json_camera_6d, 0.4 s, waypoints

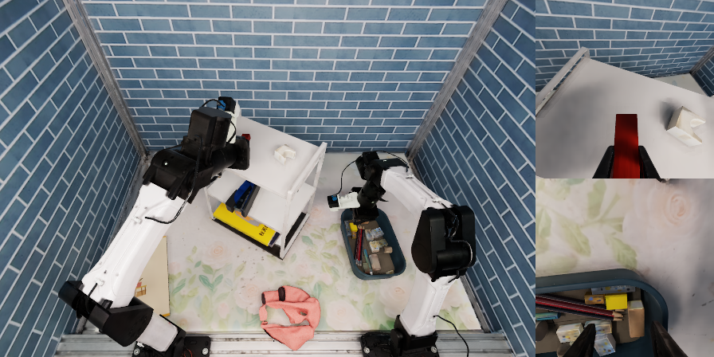R 290 122 937, -11 60 79, -1 -80 60, 49. L -66 -80 686, 30 -30 90, 95 12 -28, 20. Camera 893, 1 -64 -77
{"right": {"position": [0.290, 0.122, 0.937], "rotation": [-0.994, -0.062, -0.093, -0.006, -0.799, 0.601], "gripper": 0.049}, "left": {"position": [-0.066, -0.080, 0.686], "rotation": [0.026, -0.947, -0.320, 0.952, 0.121, -0.280], "gripper": 0.020}}

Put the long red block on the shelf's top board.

{"right": {"position": [0.298, 0.142, 0.948], "rotation": [-0.996, -0.033, -0.080, -0.027, -0.765, 0.643], "gripper": 0.048}, "left": {"position": [-0.070, -0.117, 0.748], "rotation": [0.162, -0.931, -0.328, 0.963, 0.221, -0.153], "gripper": 0.005}}
